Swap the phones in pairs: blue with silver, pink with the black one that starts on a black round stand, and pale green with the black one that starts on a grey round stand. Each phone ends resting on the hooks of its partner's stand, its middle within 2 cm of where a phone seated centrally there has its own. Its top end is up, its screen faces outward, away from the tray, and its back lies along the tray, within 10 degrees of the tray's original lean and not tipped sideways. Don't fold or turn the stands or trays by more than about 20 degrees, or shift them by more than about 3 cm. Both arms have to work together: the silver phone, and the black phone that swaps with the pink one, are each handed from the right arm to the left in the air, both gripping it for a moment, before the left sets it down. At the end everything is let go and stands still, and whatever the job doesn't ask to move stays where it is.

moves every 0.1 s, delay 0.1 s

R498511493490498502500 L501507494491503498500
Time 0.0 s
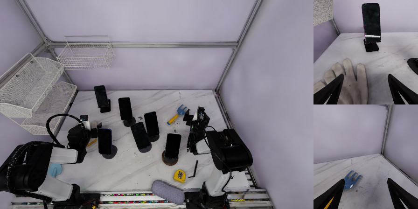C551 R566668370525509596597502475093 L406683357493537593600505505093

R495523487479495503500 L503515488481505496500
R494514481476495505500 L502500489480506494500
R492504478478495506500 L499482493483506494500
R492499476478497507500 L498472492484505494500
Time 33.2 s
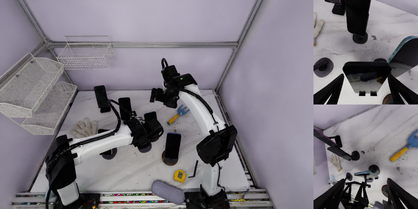C551 R508641364464587534592539499092 L479669335480579558593495538092

L500503501
L500503501
L500503500
hold
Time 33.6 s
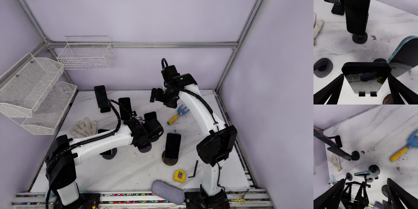C551 R508641364464587534592539499092 L479670336481579559593495537092

hold
hold
hold
L500500500500500500466
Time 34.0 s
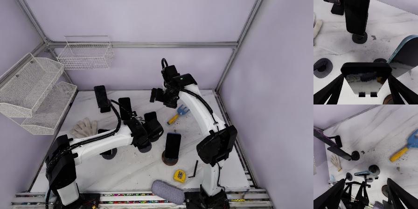C551 R508641364464587534592539499092 L479670336481579559593495537092

L500500500500500500466
L500500500500500500482
L500500499500500500488
L500500499500500500488
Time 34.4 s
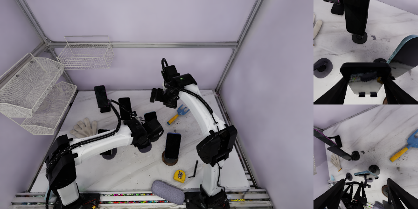C551 R508641364464587534592539499092 L479670336481579559593495537071

L500500499500500500488
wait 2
L498498500499500501490
L495496501499501502490
L494492503
L492487505498501502490
L490480506
L489473507499499502490
L496465505499502500490
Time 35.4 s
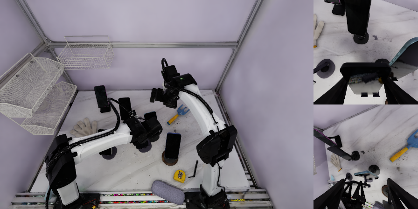C551 R508641364464587534592539499092 L477669336479580556593499536071

L503462502498505498490
R497498505508498497500 L493453497496508494490
R495496511517496493500 L480445493494510491490
R490503500523492489500 L464434494495510487490
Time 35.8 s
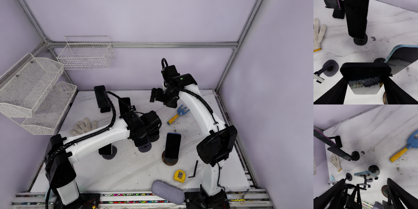C551 R508641365465587535593538500092 L477662337482583553595499532071

R484509487526489485500 L457422497499509484490
R480516476525488483500 L461426499501508484490
R478518477525488483500 L468437500502508485490
R482521486522490485500 L480454501503506489490
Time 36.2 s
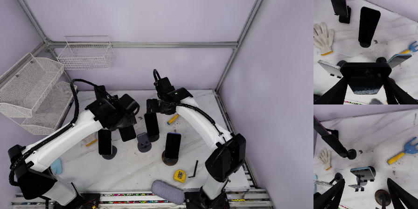C551 R504646355472584547596522519092 L462644337495587550595489529071

R485525492518493487500 L487465501504505492490
R490521500513496490500 L496472501504504493490
R492517502509498493500 L500474500505503494490
R495507505507500497500 L501474501506502494490
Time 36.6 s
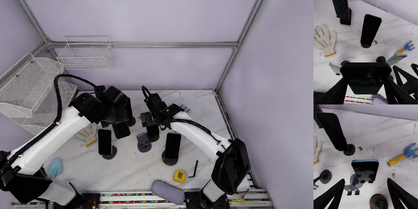C551 R499654349477581555595506531092 L457640338500588547595486526071

R497505505505500498500 L502475501507501494490
R499505504503501499500 L501475501507500494490
R499506502 L501475501507500494490
R499507501 L501477501507500495490
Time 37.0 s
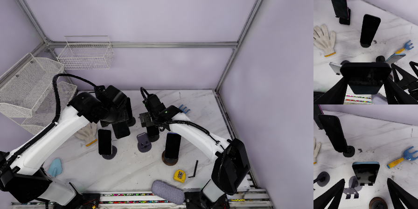C551 R499654350478579558595504531092 L457638338502588548595484525071

R499507501 L500484501505500497490
R499506500 L501494502
R498503500 L501500503
R499502501 L502503503
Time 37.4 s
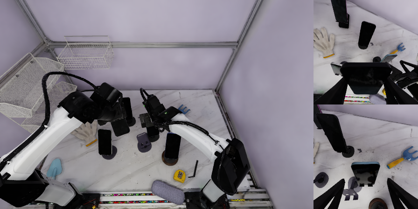C551 R499655350479578559595503531092 L457633337505585552595479524071

L501503502
R500502500 L501503502
R500503500 L501502502
R501503499 L501503502
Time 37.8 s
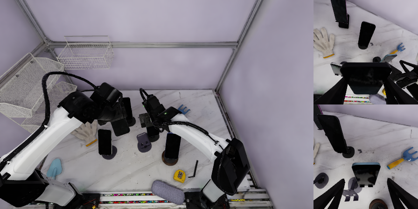C551 R498655351478578559595503531092 L457633337506585552595479524071

R500503499 L501503502
R500502500 L501503501
L500503501
L500503501
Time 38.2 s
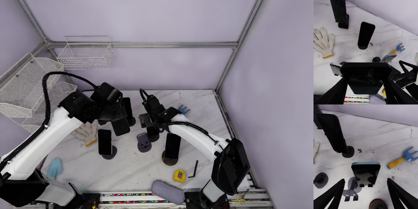C551 R498656350479578559595503531092 L458633338506585553595479524071

L500502501
hold
hold
hold
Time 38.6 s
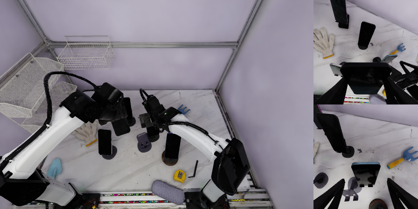C551 R498656350479578559595503531092 L458633338505585552595479525071

hold
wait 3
R498504506502500501500
R495510511503500502500
R495521512503500502500
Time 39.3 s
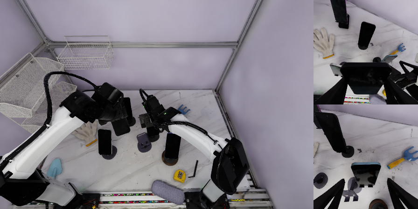C551 R498656351479578559595503531092 L458633338505585552595479525071

R497532510501500500500
R500531506499500499500
R501524505499500499500
R501511504
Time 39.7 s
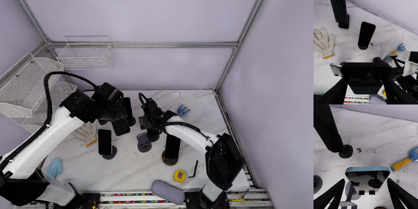C551 R497665353480578559595502530092 L458633338505585552595479525071

R501505503
R501504502
R502504501
R502505500
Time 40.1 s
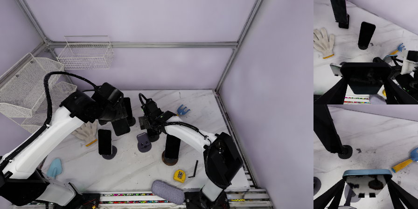C551 R496666354479578559595503530092 L458633338505585552595479525071

R502504500
R501502499
hold
hold
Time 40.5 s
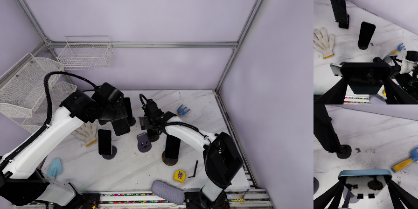C551 R497667354480578559595502530092 L458633338505585552595479525071

hold
hold
hold
R500499500500500500465
R500499500500500500465
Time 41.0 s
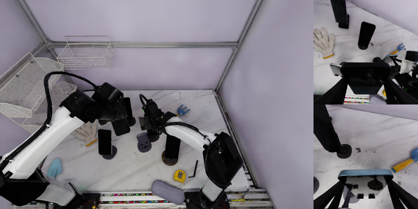C551 R497667354479578559595502531092 L458633338505585552595479525071

R500499500500500500482
R500499500500500500487
R500499500500500500487
R500499500500500500487
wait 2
R501498500
R501497499498500499490
R502494500498500498490
R503490501497500497490
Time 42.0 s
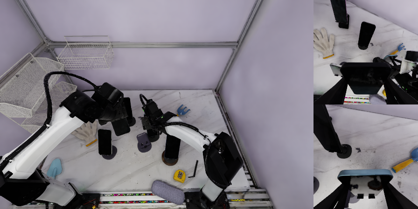C551 R497667353479578558595502531071 L458633338505585552595479525071

R501481504497499497490
R499472506
R502465502498497498490
R506462495498496498490
